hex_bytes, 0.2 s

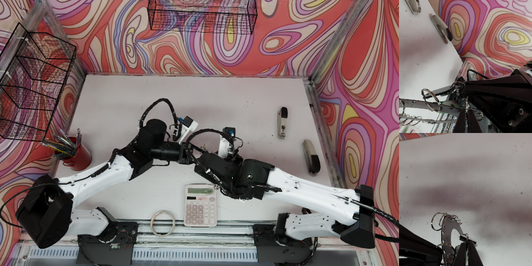R 68 709 329, -13 66 74, 98 17 1, 2. L 28 711 327, 97 24 -1, 21 -87 -45, 1. Camera 932, 1 87 50, 100 -1 0

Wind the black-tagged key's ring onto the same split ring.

8028068057FE80280AFFF7F37FE8007FC7F880CFFF
